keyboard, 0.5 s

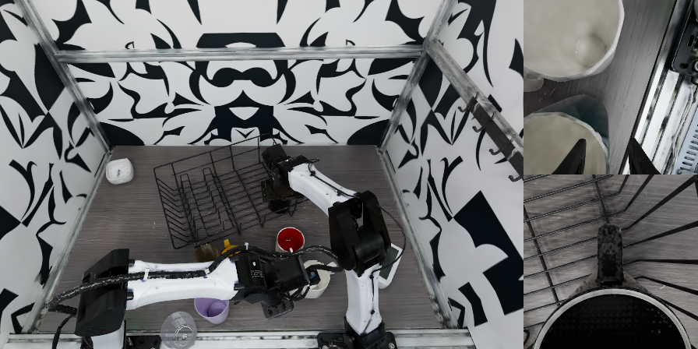R 64 788 550, -1 93 35, 99 -4 14, 82. L 52 783 223, 31 94 11, 28 2 -96, 38. Camera 889, 0 78 63, 100 0 0

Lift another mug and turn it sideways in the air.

R> f11 x40 L> f1
